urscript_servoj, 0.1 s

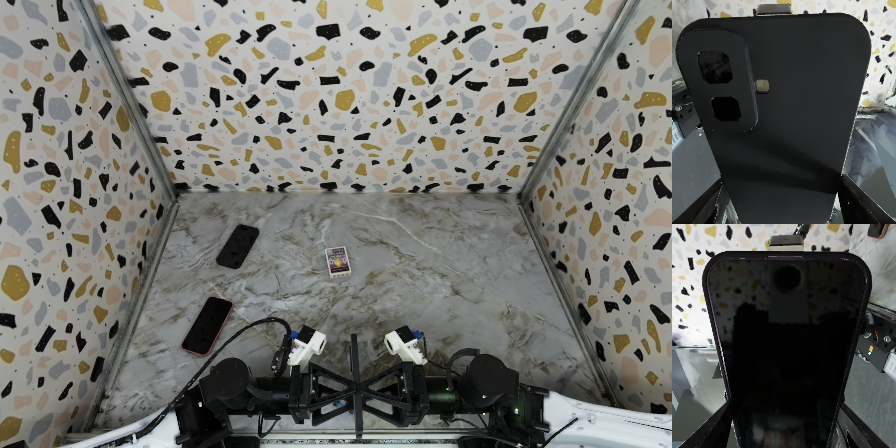R joints 71 43 18 25 -20 91, 46 3 250, 0 100 -1, -1 -1 -100, 74. L joints -62 31 12 22 28 -92, 46 33 249, -2 -100 5, -1 5 100, 74. Camera -138 62 889, 65 -1 -76, 0 -100 1
servoj([1.2307, 0.7579, 0.3101, 0.4342, -0.3554, 1.5937]) # right
rq_move(53) # right
servoj([-1.0883, 0.5416, 0.2042, 0.3913, 0.4890, -1.6042]) # left
rq_move(51) # left

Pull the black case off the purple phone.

servoj([1.2107, 0.7124, 0.3070, 0.3849, -0.3737, 1.5893]) # right
rq_move(89) # right
servoj([-1.0878, 0.5581, 0.1872, 0.4322, 0.4786, -1.6069]) # left
rq_move(91) # left
